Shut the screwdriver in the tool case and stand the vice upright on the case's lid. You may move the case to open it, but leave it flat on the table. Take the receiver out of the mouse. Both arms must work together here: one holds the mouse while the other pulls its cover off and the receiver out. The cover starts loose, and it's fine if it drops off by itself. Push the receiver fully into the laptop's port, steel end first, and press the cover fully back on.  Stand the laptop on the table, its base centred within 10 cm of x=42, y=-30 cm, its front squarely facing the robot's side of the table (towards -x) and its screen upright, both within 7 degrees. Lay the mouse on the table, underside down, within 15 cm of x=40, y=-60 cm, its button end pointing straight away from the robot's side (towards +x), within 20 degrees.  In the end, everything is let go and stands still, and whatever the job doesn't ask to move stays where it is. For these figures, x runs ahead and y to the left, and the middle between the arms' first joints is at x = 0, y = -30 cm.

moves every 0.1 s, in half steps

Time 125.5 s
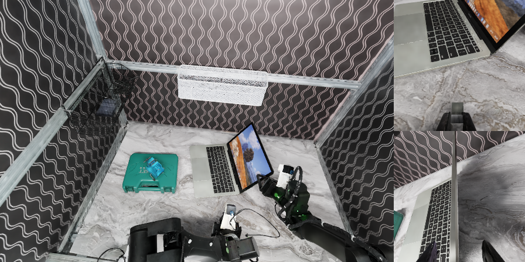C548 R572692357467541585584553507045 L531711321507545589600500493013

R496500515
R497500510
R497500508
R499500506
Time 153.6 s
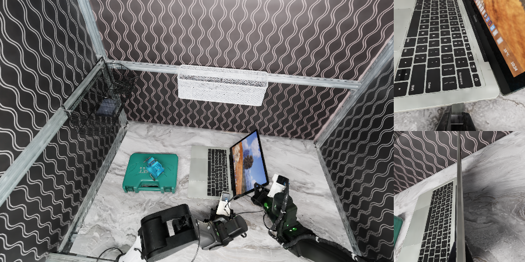C548 R564692348480540590584553496003 L531722337510545589599498490013

L492498499
L494498499
L494498501
L496498498
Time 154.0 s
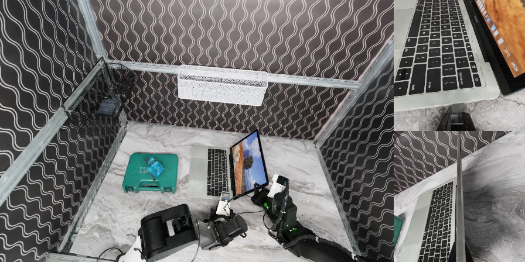C548 R564692348480540589584554495003 L531721337510545589600498490013

L496498500
R502496502
R502496502
R502496502 L498498500500496502500
R502496502 L498500502498492502500
R502496502 L500500504498490502500
R502496502 L501500506498488502500
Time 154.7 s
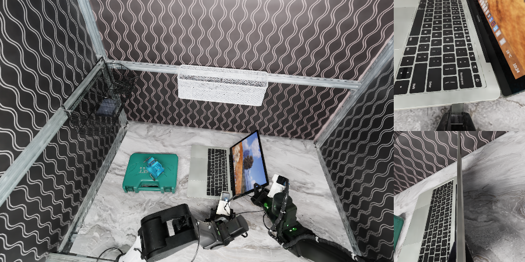C548 R564692348479540589584555495003 L530721337507546589600499493013

R502496502503500494497 L501500508498486502500
R502496502503500494497 L503500508498486502500
R502496502503500494497 L503502508500484502500
R502496502503498494497 L503502508502484502500
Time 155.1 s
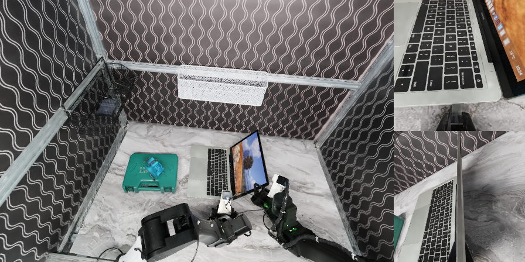C548 R564692348479540589584555495003 L530721337502549587600500497013

R502496502503500494497 L503502508504486500500
R502496502 L501502508504490500500
R502496502 L501502508504492500500
R502496502 L501502508506494501500
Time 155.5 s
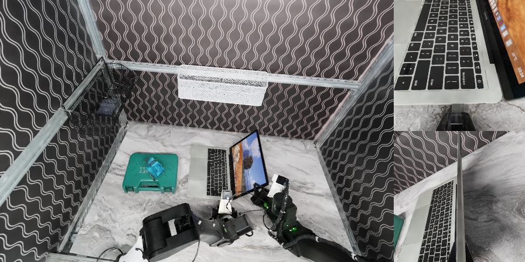C548 R564692348479540589584554496003 L531721337500550587600499500013

R504498500 L501502508506494503500
R504498500 L503502508506496503500
R504498500 L501502508504496502500
R504500500 L501502508
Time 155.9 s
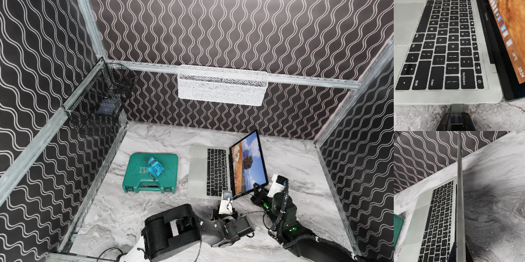C548 R564692348479540589584554496003 L531721337498548588600500502013

R504498500 L503500508
R506500499 L501500508
R504500500 L501500508
R504500500 L501500508
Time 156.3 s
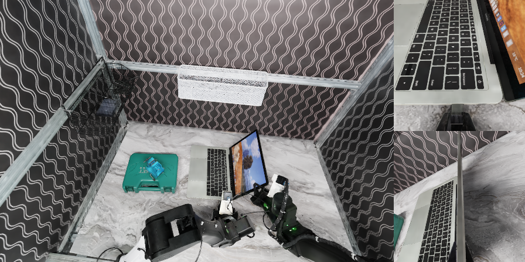C548 R564692348479540589584554496003 L531721337497548588600501502013

R504500500 L501500508
R506500499 L501502506
R506500499 L501502506
R504500500 L501502506
R504500500 L500502504
R504500500 L500502504
R506500499
R504500500
R504500500 L501500508
R506500499 L500500514
R506500499 L500500514
